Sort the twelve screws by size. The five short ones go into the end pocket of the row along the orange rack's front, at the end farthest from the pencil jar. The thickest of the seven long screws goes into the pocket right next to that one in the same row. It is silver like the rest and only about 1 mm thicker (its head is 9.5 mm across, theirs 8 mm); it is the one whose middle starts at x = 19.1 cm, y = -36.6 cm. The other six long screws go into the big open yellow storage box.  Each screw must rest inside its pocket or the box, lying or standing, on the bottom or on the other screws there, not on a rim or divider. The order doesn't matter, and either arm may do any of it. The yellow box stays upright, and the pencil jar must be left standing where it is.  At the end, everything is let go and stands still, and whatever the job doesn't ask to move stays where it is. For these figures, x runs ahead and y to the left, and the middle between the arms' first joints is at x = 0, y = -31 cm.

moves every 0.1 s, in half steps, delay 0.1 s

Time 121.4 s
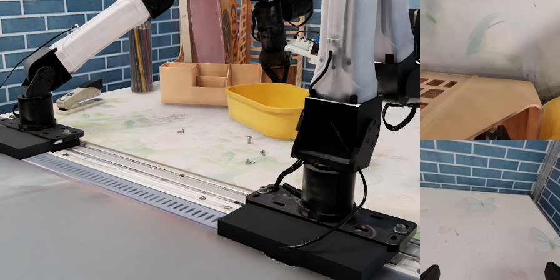C518 R601545464570519568571486431094 L542564556521596518480523405008

L501510503
L499508502
L496508499
L496508499
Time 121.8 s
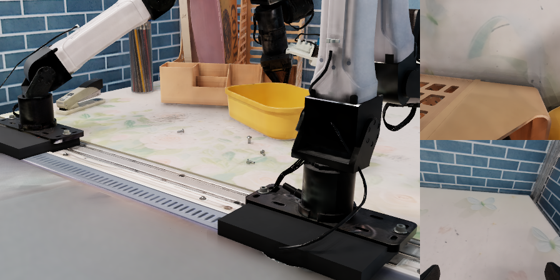C518 R601545464570519568571486431094 L543565556522596519481523405008

L496504499
hold
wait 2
L498498499499500502514
L498498499499500502510
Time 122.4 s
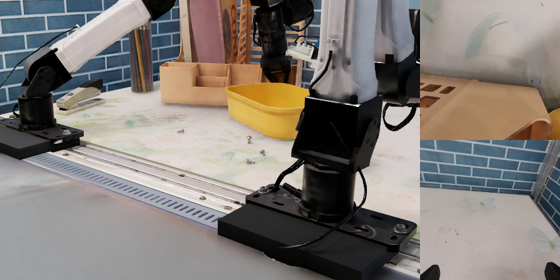C518 R601545464570519568571486431094 L543566556521596519481523404009

L496482499500500500507
L494464500
L487436499
L483410500
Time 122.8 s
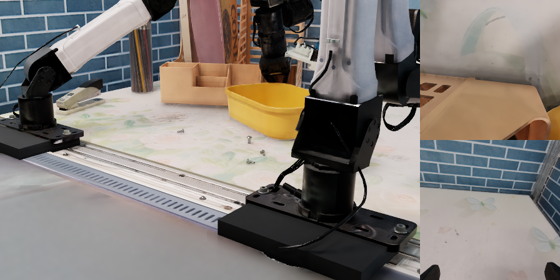C518 R601545464570519568571486431094 L542567556519596518481522404018

L475372492501500496507
L468340487505500493507
L459330467503502493505
L461368467
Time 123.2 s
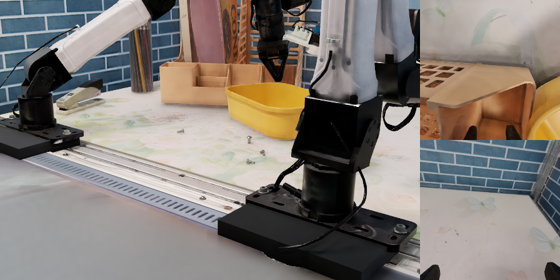C518 R601545464570519568571486431094 L539555555519596518481522404024

L459370456498502495500
L462384438497502492500
L461390414494504493500
L464402395493504491500
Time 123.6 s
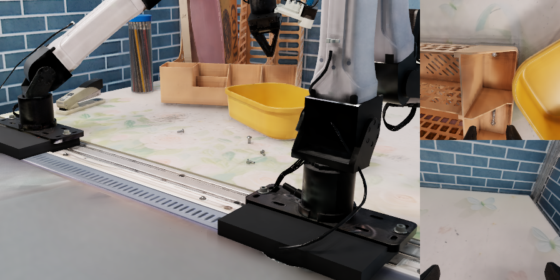C518 R601545464570519568571486431094 L533541551518597518482521404024

L477414390493506484500
L480442393491504484500
L488458400490504483500
L497468404489502478500
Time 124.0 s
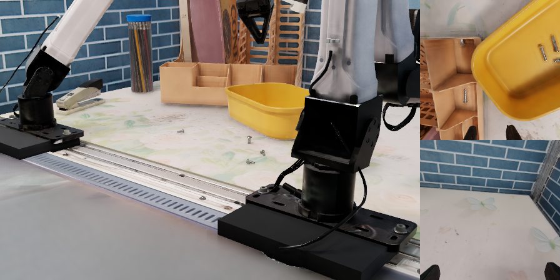C518 R601545464570519568571486431094 L527533535518597514479518404024

L500470403489502478500
L498474402490504477500
L501472401490504477500
L500476403490504477500
